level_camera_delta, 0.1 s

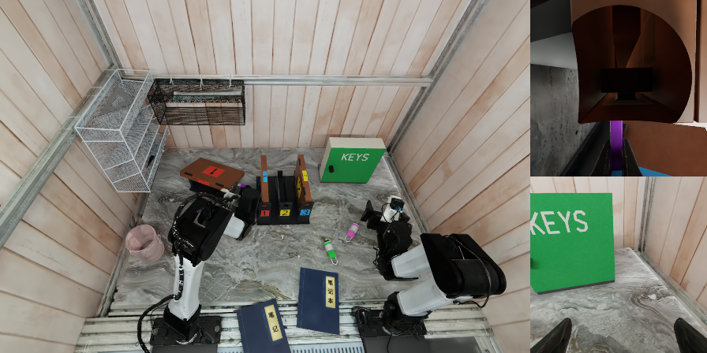R 433 754 467, 25 14 96, 97 0 -25, 93. L -58 811 582, -3 35 94, 15 -92 35, 9. Camera 878, 1 78 62, 100 -1 0

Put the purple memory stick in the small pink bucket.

R500500500 L501497501501499499496
